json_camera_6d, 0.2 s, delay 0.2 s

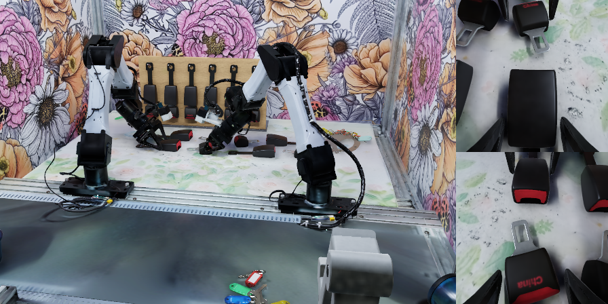R -66 -19 1564, -69 61 39, 18 -38 91, 67. L -230 -29 1592, 70 71 12, -22 37 -90, 59. Camera 595, 0 -93 -38
{"right": {"position": [-0.066, -0.019, 1.564], "rotation": [-0.697, -0.700, -0.153, 0.180, -0.378, 0.908], "gripper": 0.067}, "left": {"position": [-0.230, -0.029, 1.592], "rotation": [0.683, -0.605, -0.409, -0.216, 0.367, -0.905], "gripper": 0.059}}

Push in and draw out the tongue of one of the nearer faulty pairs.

{"right": {"position": [-0.066, -0.018, 1.563], "rotation": [-0.697, -0.700, -0.155, 0.180, -0.379, 0.908], "gripper": 0.064}, "left": {"position": [-0.230, -0.029, 1.593], "rotation": [0.683, -0.604, -0.411, -0.217, 0.369, -0.904], "gripper": 0.056}}
